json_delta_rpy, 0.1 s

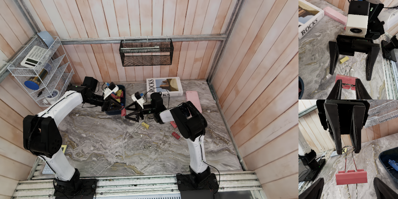R 340 48 165, -10 99 -4, 93 8 -35, 80. L 353 87 212, 2 -87 -49, -90 -23 37, 20. Camera -142 -72 857, 64 -1 -77, -4 -100 -2

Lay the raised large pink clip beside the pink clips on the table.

{"right": {"position": {"x": -0.7, "y": 2.8, "z": -0.8}}, "left": {"grip": 0.09}}
